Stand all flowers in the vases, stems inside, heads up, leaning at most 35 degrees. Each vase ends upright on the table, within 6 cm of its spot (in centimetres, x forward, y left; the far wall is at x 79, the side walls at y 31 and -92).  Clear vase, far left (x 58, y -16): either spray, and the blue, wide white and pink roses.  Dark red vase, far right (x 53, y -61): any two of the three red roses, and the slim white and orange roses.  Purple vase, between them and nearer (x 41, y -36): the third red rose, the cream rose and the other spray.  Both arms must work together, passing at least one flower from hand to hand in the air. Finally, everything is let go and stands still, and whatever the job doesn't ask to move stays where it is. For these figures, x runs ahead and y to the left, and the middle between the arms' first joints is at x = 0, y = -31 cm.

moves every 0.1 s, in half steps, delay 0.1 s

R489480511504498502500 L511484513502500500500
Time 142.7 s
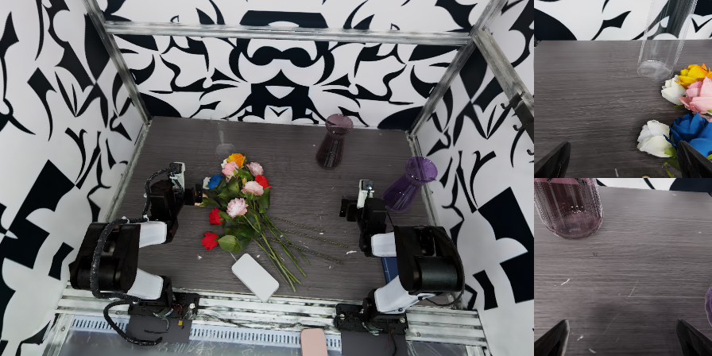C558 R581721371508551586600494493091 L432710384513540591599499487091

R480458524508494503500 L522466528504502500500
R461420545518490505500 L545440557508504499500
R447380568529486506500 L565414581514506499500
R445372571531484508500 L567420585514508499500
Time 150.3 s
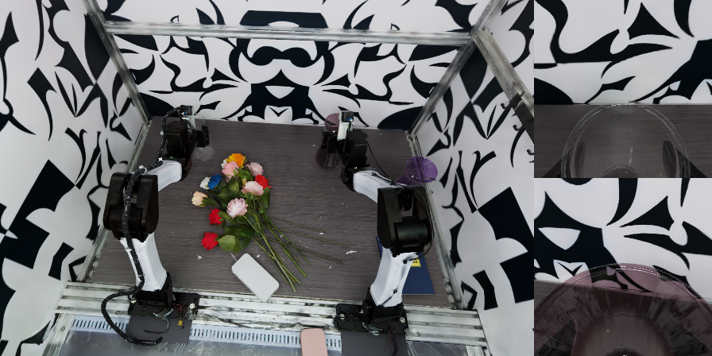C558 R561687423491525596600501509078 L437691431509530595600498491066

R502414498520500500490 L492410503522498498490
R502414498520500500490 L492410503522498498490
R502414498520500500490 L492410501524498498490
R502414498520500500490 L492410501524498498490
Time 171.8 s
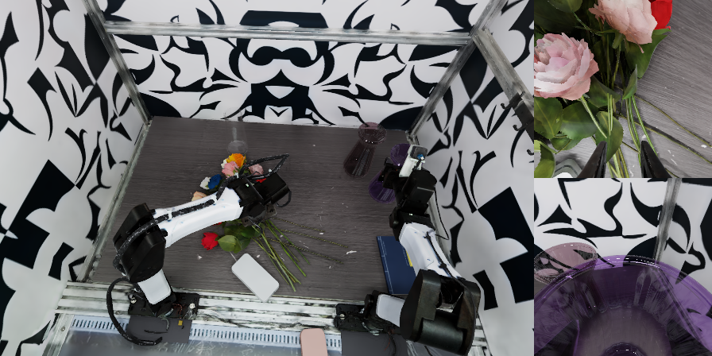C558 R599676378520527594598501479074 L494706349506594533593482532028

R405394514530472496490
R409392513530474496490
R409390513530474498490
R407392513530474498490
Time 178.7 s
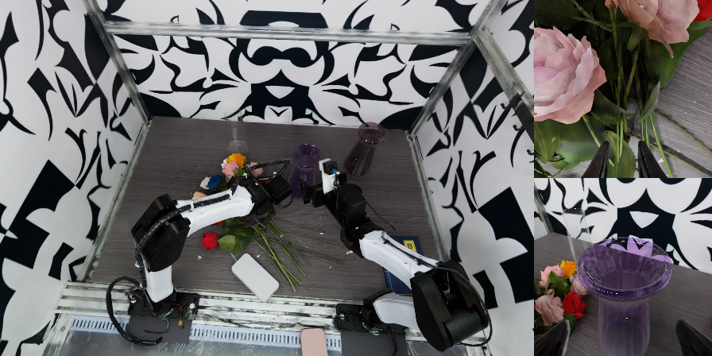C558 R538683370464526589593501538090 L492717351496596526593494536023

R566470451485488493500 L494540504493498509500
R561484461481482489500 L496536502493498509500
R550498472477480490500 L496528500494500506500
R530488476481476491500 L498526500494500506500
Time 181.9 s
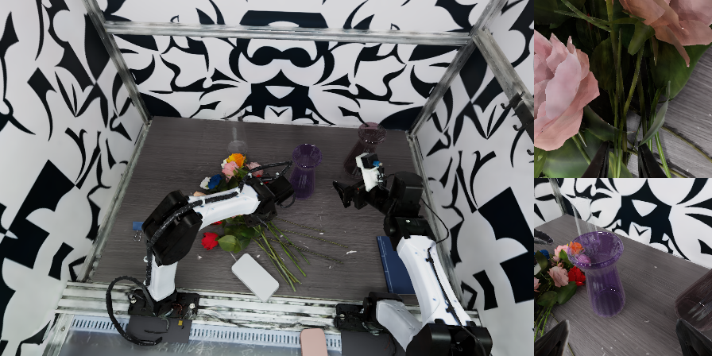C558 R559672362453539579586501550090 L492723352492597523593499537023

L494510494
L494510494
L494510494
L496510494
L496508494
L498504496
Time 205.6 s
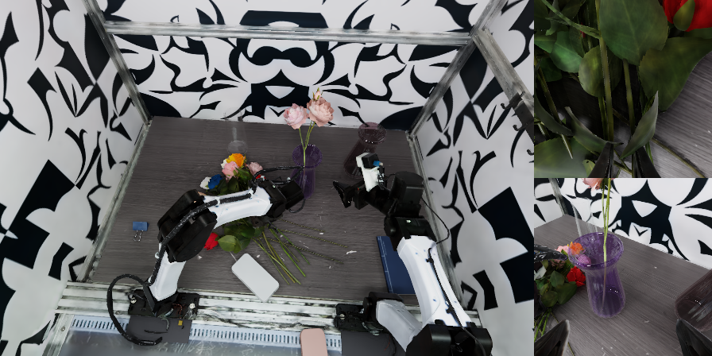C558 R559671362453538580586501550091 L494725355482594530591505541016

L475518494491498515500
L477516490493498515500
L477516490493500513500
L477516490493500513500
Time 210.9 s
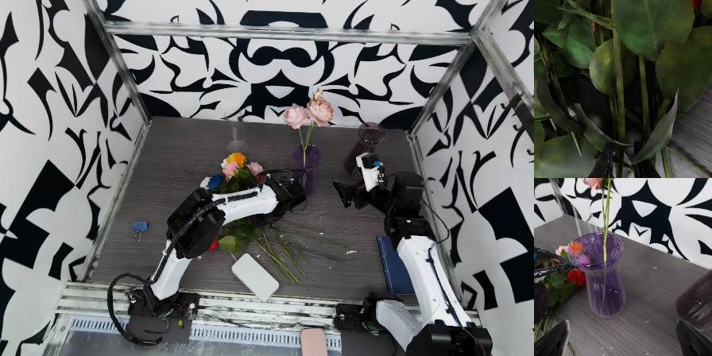C558 R559671362453538580586501550091 L492727353472593523589517543016

L488508503
L492504501
L494502500
L494500502
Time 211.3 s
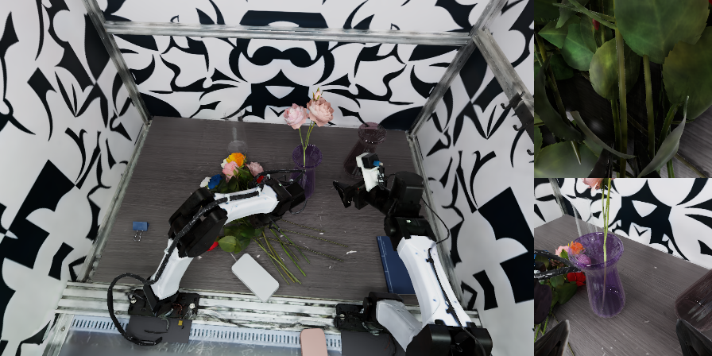C558 R559671362453538580586501550091 L491728354471593522589518543016

L492500503
L492500501
L490500501
L490500501
L490500501
L490500501
L492500501
L492500501
L492500501
L490500501
L490500501
L492500501
L492500501
L492500501
L492500501
L492500501
L492500501
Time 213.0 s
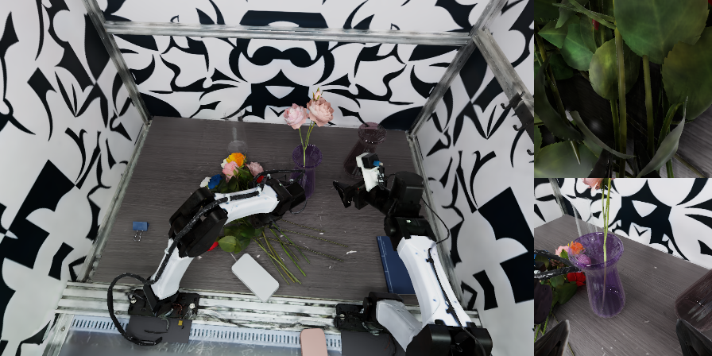C558 R559671362453538580586501550091 L491728353470593522588518543016

L494500500
L496500502
L496500502
L496500502
L496500502
hold
L498496500
L500490500
L500490500
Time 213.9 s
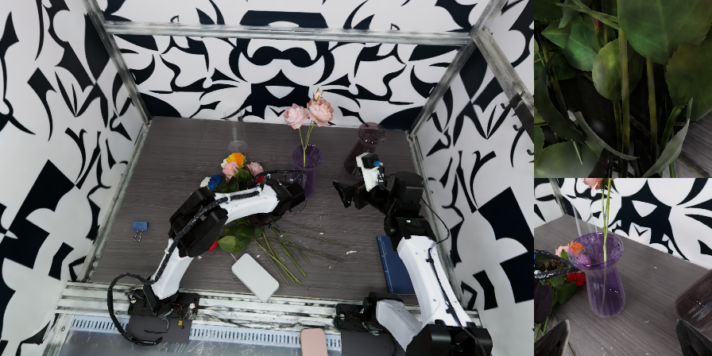C558 R559671362453538580586501551091 L491728353470593521588519543016

L500492500
L500496500
hold
L500498500500500500484
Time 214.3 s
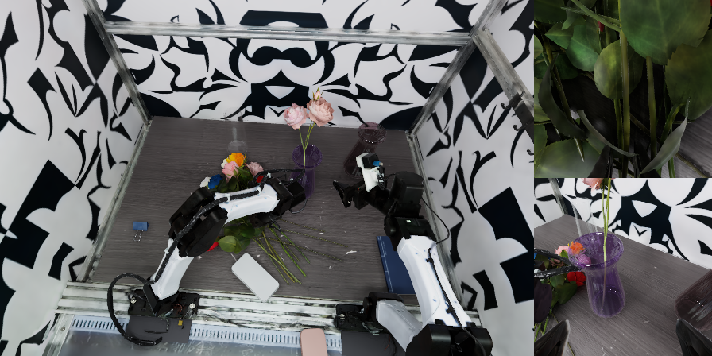C558 R559671362453538580586501550091 L491727353470593521588519544016

L500498500500502498484
hold
hold
hold
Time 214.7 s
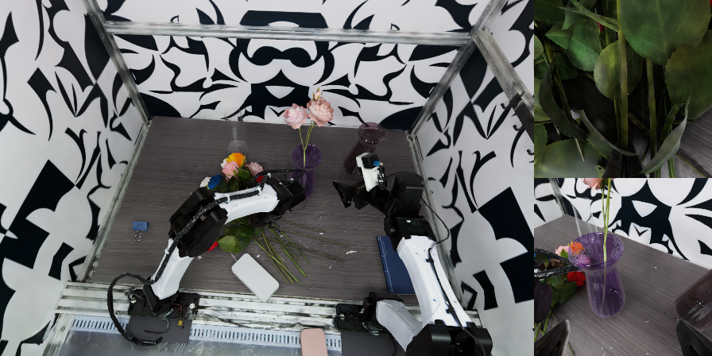C558 R559671362453538580586501551091 L491727353470593521588519544001

hold
L494482504508500501500
L489468511516500505500
L479440518529502508500
L470414526541502511500
R485510487496500500500 L464394531549502510500
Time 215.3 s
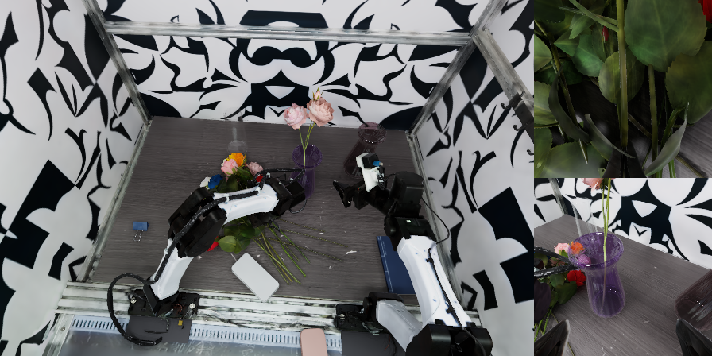C558 R559671362453538580586501550091 L489724355467591527588518545001

R470518474492500499500 L466386531551504510500
R474520474492500499500 L472412522539502511500
R463534461484502501492 L477418514535502513500
R458548453478506502492 L481422508531502516500
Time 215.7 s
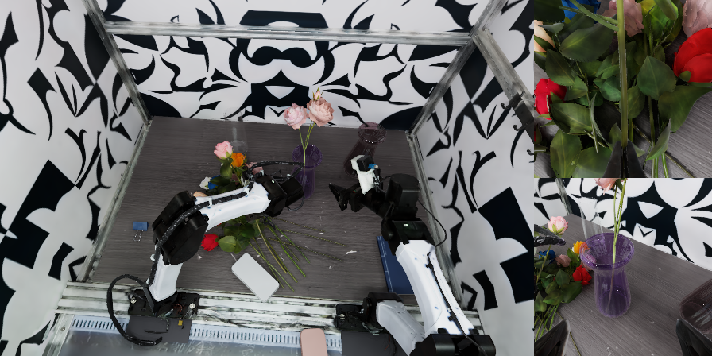C558 R555671359452539579585499552087 L485711359465583544588512547001

R448558446474504500500 L486414505531502514500
R449558444472508500494 L493400509533504511500
R456560447472510498494 L497388514535506509500
R456562445470512498500 L499384514537506509500
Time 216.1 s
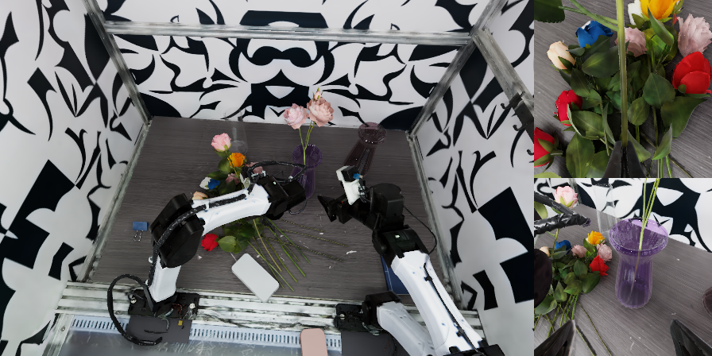C558 R543676350449546573583504555078 L485703359461576552588513546001

R477552462476512498500 L497408510529504508500
R477550464476514498494 L494408523531508508500
R471552460476514498494 L491406535531512508500
R454556446474510498500 L492394547535518507500
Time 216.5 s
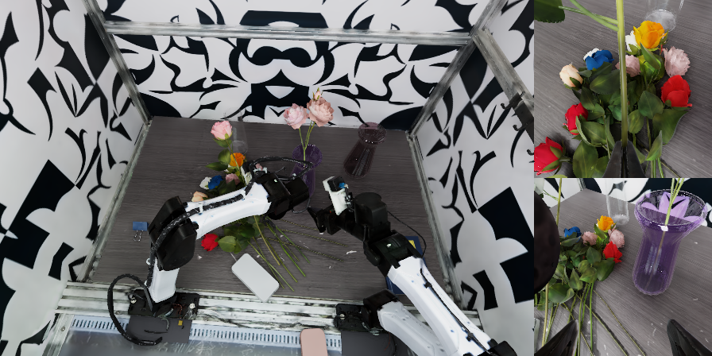C558 R536682343450553569584508554072 L484694361460569560589512545001

R473546460480512498500 L497406542530516504500
R479546466480514498493 L498402552532518503500
R477546464480516498493 L495402563534518503500
R460554451478512496500 L496394573538522503500
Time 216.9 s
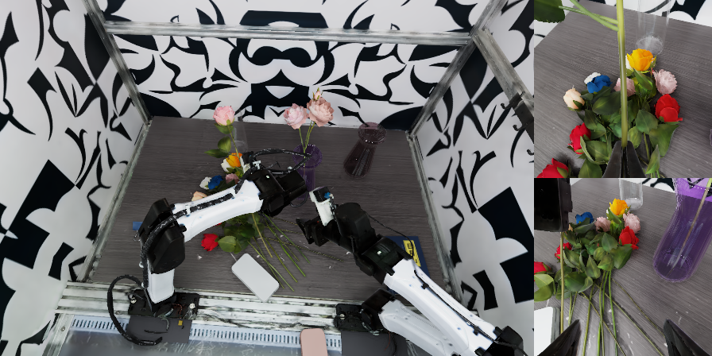C558 R528686336450558564584513553065 L484684366464562569592511538001

R471550462480512496500 L495408559534518503500
R477552466479514494494 L496408556535520505500
R473552464480514496494 L499408560535520505500
R460554453477512494500 L497402566537522505500
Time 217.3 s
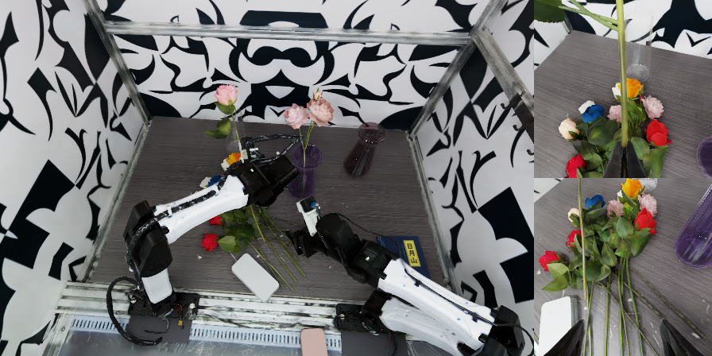C558 R520692328450564558583517553060 L483675375471554579595509529001

R471544464482512495500 L496408556534516501500
R476540472484514495495 L500402556536518501500
R472534474486514497495 L503396558538520501500
R459538465484512495500 L499390564540522501500
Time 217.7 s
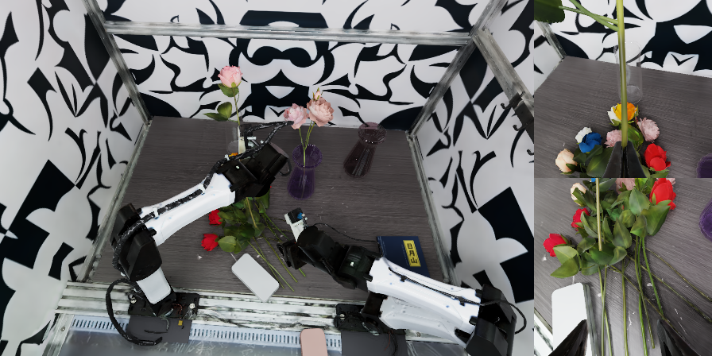C558 R513699321453572551584519551055 L481666383477544587597510521001

R466526477488512497500 L502400552534518497500
R471520492490514497500 L508394552536520495500
R478522502491514493500 L510390553536524493500
R474534502491512489500 L507384560540526493500
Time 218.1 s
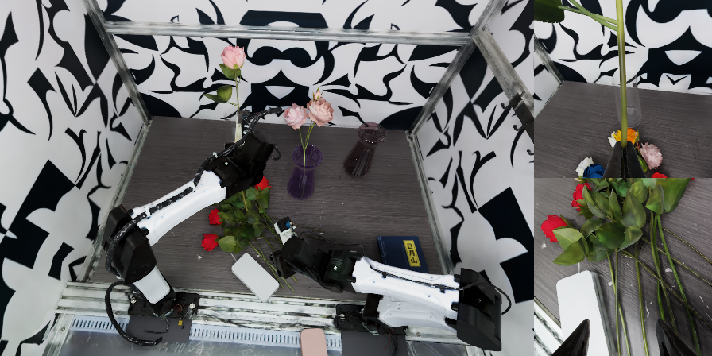C558 R508705317457577547586520547055 L480658391483534592598512514001

R480528502493510491500 L504394546535522491500
R489524507497510490500 L507388544538524493500
R493518513499510492500 L512382545540526493500
R491520517499510490500 L508370554542530493500
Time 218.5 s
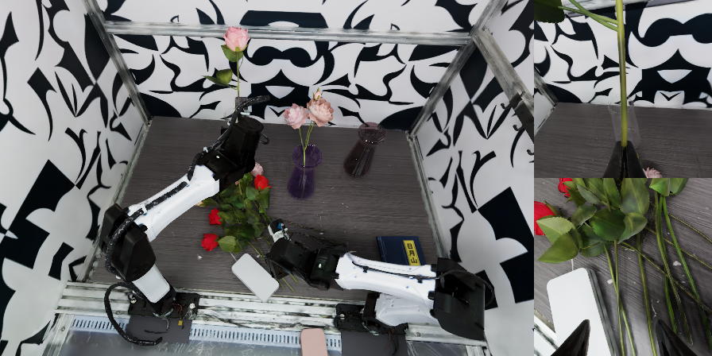C558 R505711317463582544588516544055 L478650401492525596599514505001

R495516514499508490500 L507378542539524491500
R497506512502506494500 L511368543541526491500
R501498510504506498500 L518364547543528491500
R503496510504506498500 L517358557548530492500
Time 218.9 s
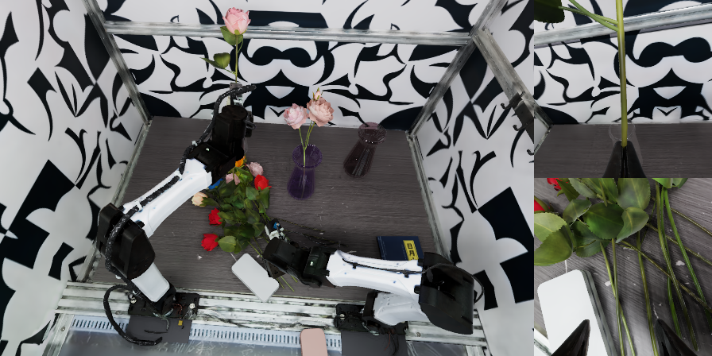C558 R504713318465583543589515543055 L477641407500518598599514498001

R503496510504506498500 L514378547542524493500
R503498510504506498500 L515380543542526493500
R503498510504506498500 L519374543544528495500
R503498510504506498500 L516360549548532494500
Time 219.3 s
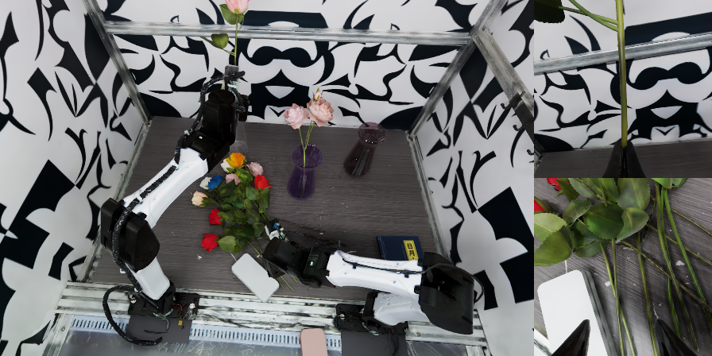C558 R505713318465583543589515543055 L476633416508509599598515490001

R503496510504506498500 L511374535544526493500
R503498508504506498500 L511376535544526495500
R503498510504506498500 L515376539544528497500
R503498510504506498500 L516372545546528496500
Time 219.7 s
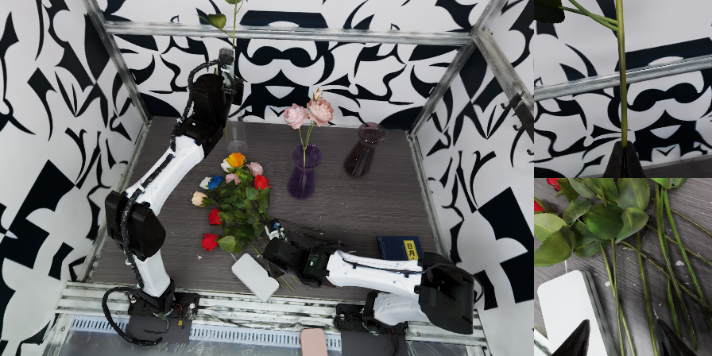C558 R505713318465583543589515543055 L476624425518499598597516482001

R503496510504506498500 L508392527540522495500
R503498508504504498500 L510410521536518495500
R503498510504504498500 L511420517534516495500
R503498510504506498500 L512420521534514495500
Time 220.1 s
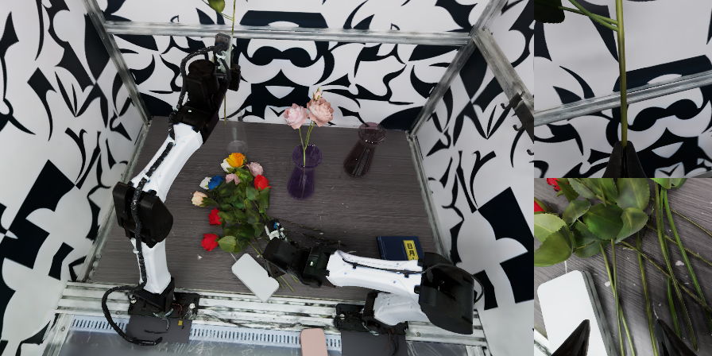C558 R505713318465583543589515543055 L475619433525493597596518477001

R503498508504504498500 L506426520532510495500
R501498508504504498500 L503426512530510496500
R503498508504504498500 L504430504528508494500
R503498508504504498500 L504434498528508494500
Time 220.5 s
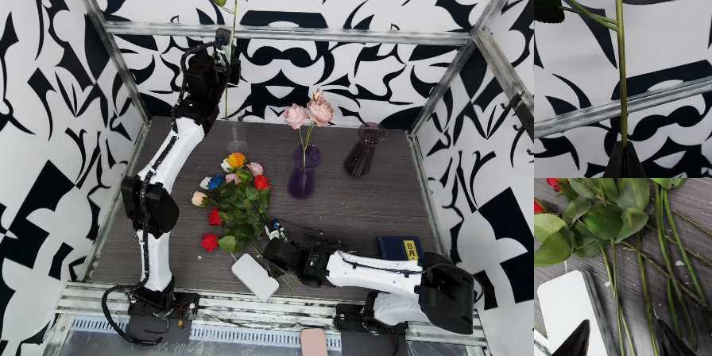C558 R505713318465583543589515543055 L475619438527491596595518475001

R503498508504504498500 L502440498526506494500
R503498508504504498500 L502442500526506494500
R503498508504504498500 L502440502526504494500
R503498508 L502436496526504494500
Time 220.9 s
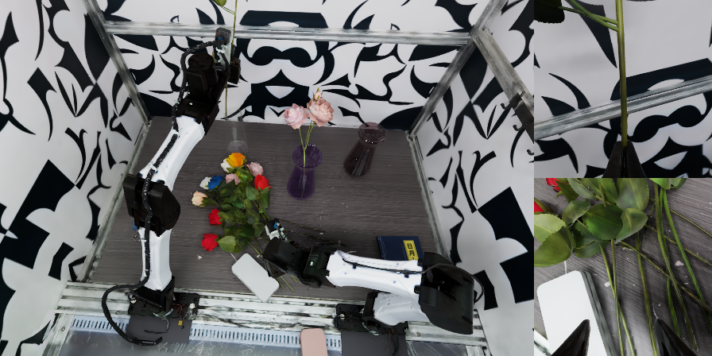C558 R505713318466583544589515542055 L475621440528491596595519474001

R501498508 L503430490528504494500
R500498504 L503428486528504494500
L503428486528504494500
L503428486528504494500
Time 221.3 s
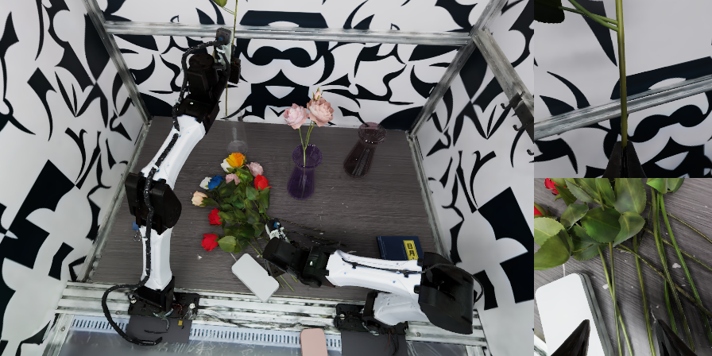C558 R505713319466583545590514542055 L475621441528491596595519474001

L503428486528504494500
L501432486526504494500
L501444488522502494500
L499462492516502495500
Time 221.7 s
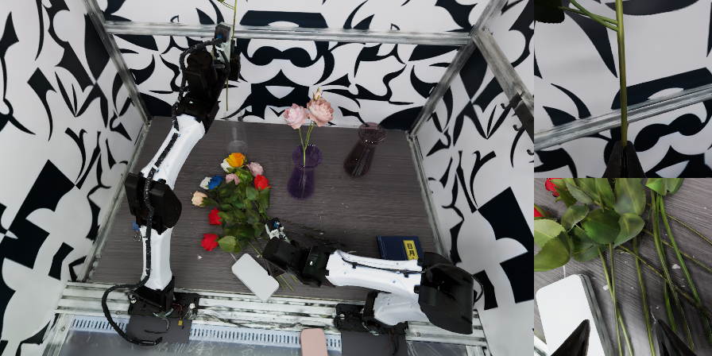C558 R505712319466583545590514542055 L475616440529484594595519474001

L500474494512500497500
L500478494510500497500
L498478496510500497500
L498480496508500497500
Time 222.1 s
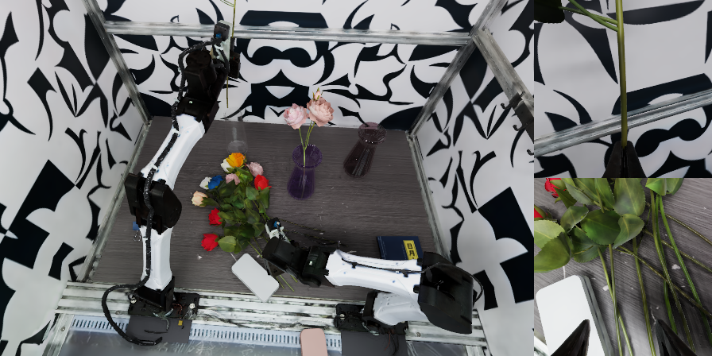C558 R505712319467583545590514541055 L475615440529483594595519474001

L498480496508500497500
L498480496508500497500
L498480496508500497500
L500480496508500497500
L498482496508500497500
L500486498506500498500
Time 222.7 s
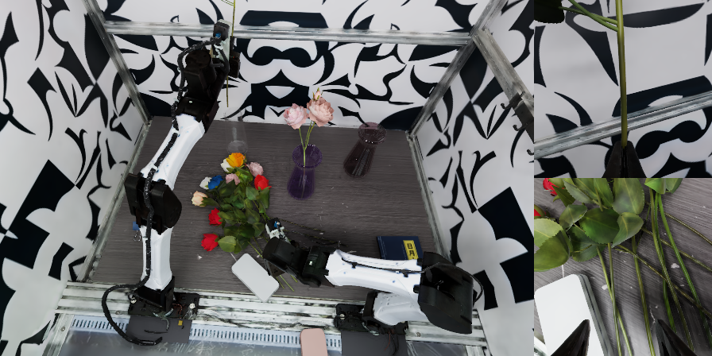C558 R505713319467583545590513541055 L475613439529482594595519474001

L500492498
L500494498
L500494498
L500496500
L500496500
L500496500
L500496500
L500508498502500496500
L500520498501502492500
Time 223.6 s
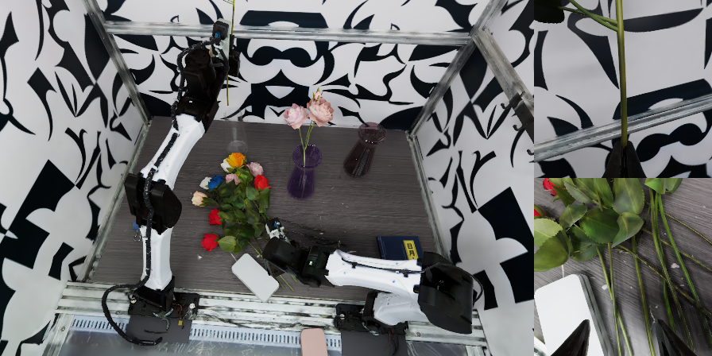C558 R505713319467583545590513541055 L475612439529480594595519474001

L500548498499502490500
L498572496497502488500
L495572488499502488500
L490550475507502487500
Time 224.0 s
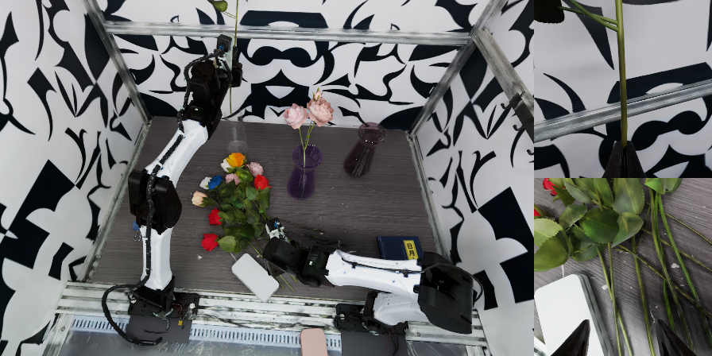C558 R505713319467583545590513541055 L477631443530486594595517473001

L487502467513502489500
L485490463517500489500
L485492463517500489500
L487508465515500491500
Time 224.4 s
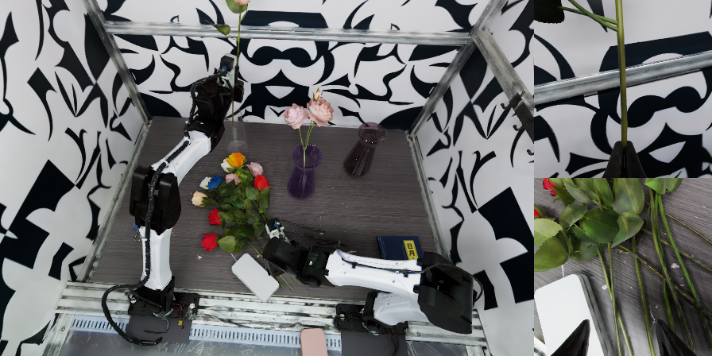C558 R505713319467583545590513541055 L476641441530485594595515472001

L488528471509500493500
L490540477507500493500
L492540479506500494500
L493550485504500496500
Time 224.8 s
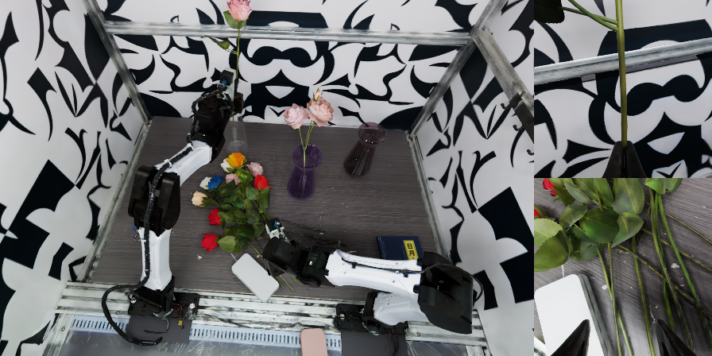C558 R505713319467583545590513541055 L475650439530483594595515473001

L495558490500500498500
L498568494496500498500
L498562498
L498564498492500501500
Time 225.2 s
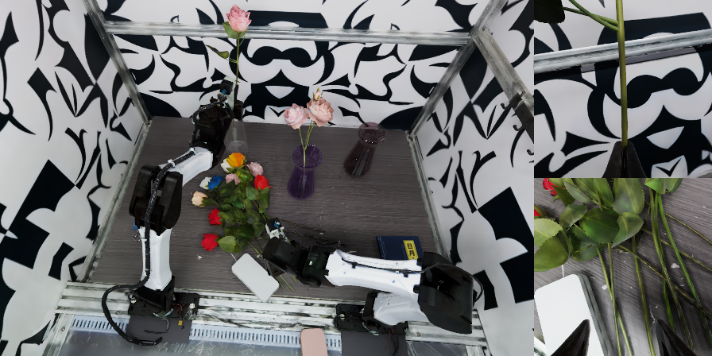C558 R505713319467583545590513541055 L475657438530482594595515473001

L498558498494500500500
L498554496
L500554496494500500500
L500552496492500501500
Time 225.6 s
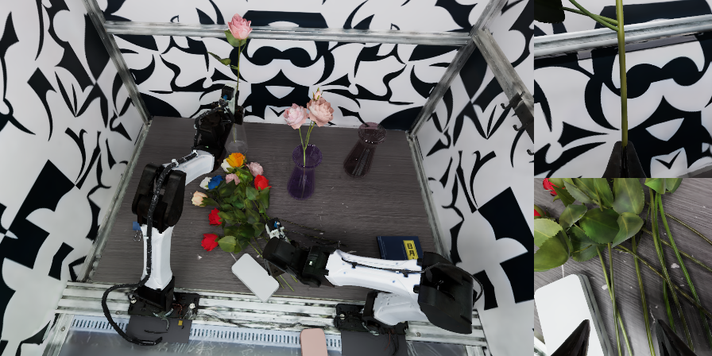C558 R505713319467583545590513541055 L475662439530483594595515473001

L498544496492500501500
L498542496494500500500
L498542494
L500548494494500500500
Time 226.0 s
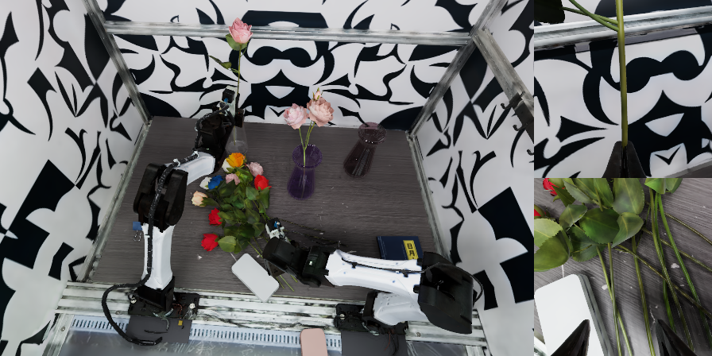C558 R505713319467583545590513541055 L475664439530484594595515473001

L498546496494500500500
L498538496494500500500
L498532494494500500500
L498528494
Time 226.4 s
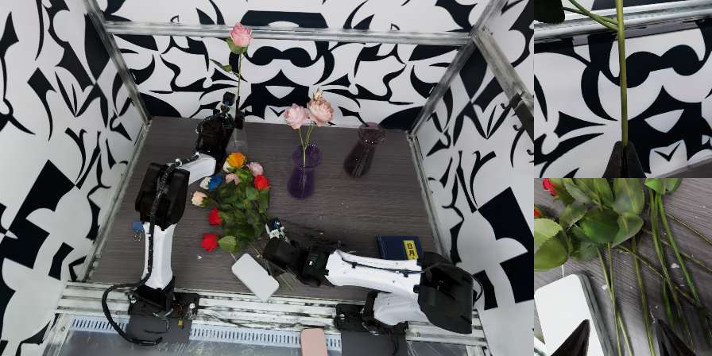C558 R505713319467583545590513541055 L475667439530484594595515472001

L498526494
L498526494494500500500
L498526494494500500500
L498526494494500500500
L498526494494500500500
L498522494
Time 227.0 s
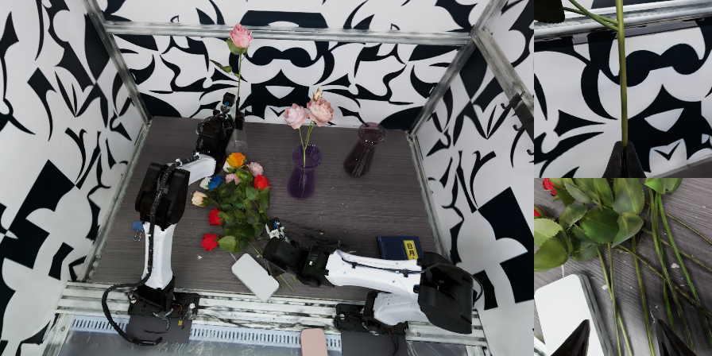C558 R505713319467583545590513541055 L475669439530485594595515472001

L500512496
L500502498
hold
hold
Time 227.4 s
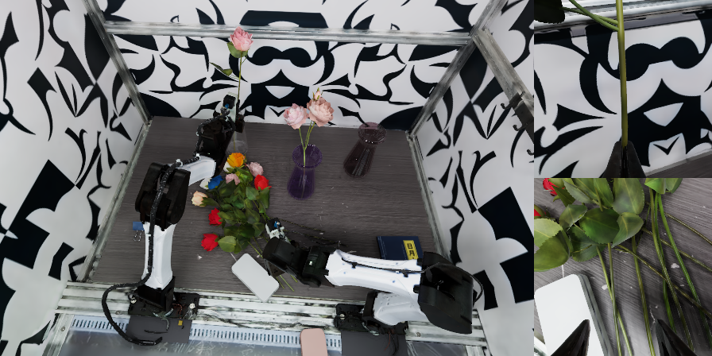C558 R505713319467583545590513541055 L475670438530486594595515472001

L500500500500500498540
L500502500500500498540
L500502500498500498532
L500502500498500498507
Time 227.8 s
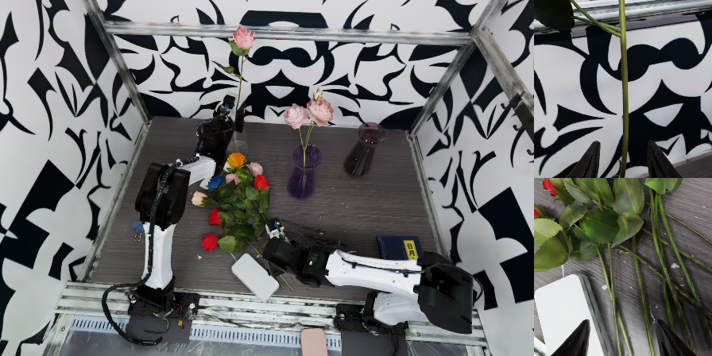C558 R505713319467583545590513541055 L475670438530486594595515472042

hold
hold
hold
hold
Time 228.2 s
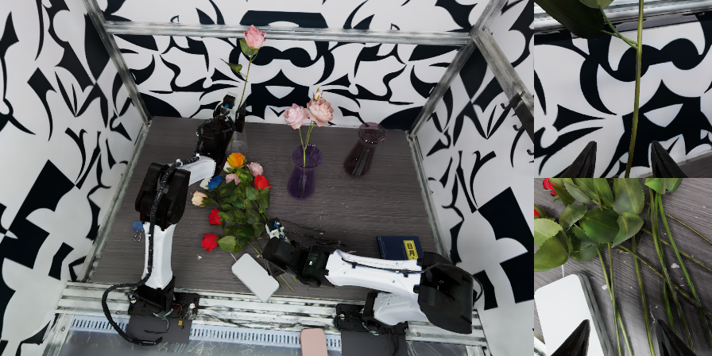C558 R505713319467583545590513541055 L475670438530486594595515472046

L492500477
L484496451
L478486426
L475446412508498495500
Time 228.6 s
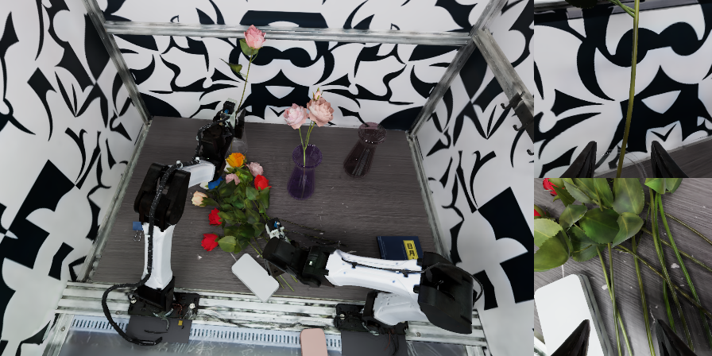C558 R505713319467583545590513541055 L473677433530493595595515471046

L475430412510498495500
L479432411505492490500
L481446413499488484500
L492468420486480479500
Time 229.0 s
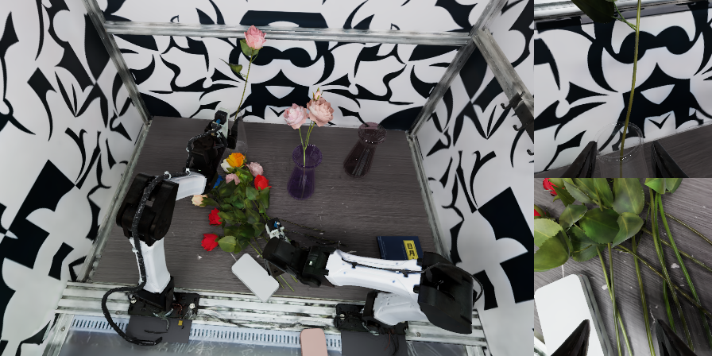C558 R505713319467583545590513541055 L469672419528493596596512473046

L499490432474476476500
L499508442464470473500
L494526444458468473500
L488538445454466474495
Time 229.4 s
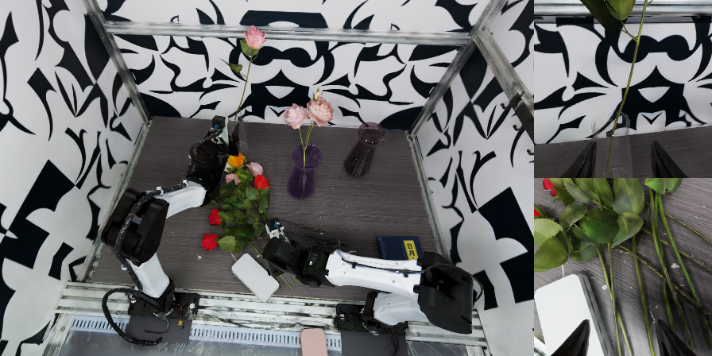C558 R505713319467583545590513541055 L471670410518501598598497482046

L485546443452464476495
L485548441450464476495
L485544439452464476500
L485534439452464474500
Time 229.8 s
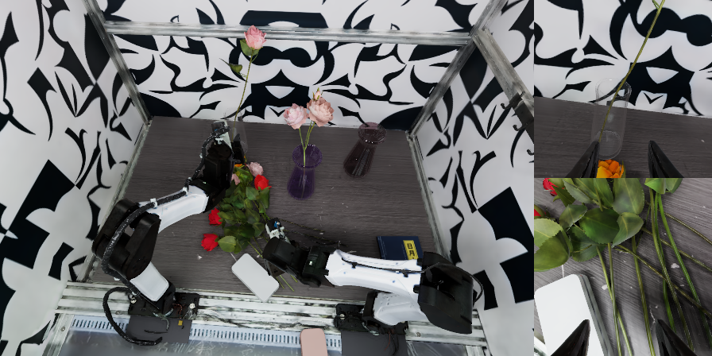C558 R505713319467583545590513541055 L471678401506523597598482499040

L485520441456464473500
L487516439456464473500
L487522433456464475500
L486526429454464478494
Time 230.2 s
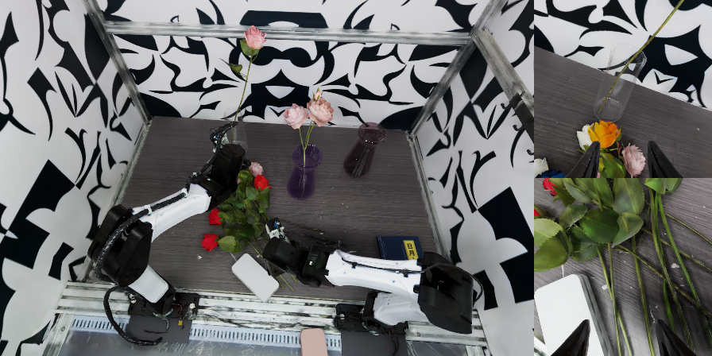C558 R505713319467583545590513541055 L472682394497543590593469518040

L484530425452464478494
L482528425452464480495
L482534423452464480500
L486542421448466482500
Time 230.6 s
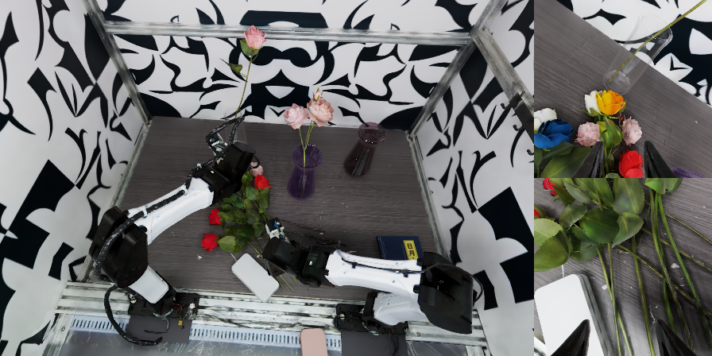C558 R505713319467583545590513541055 L472684386492560580583460538033

L492550418446468482500
L493552416444470482500
L493550414444472480500
L493546412446472480495
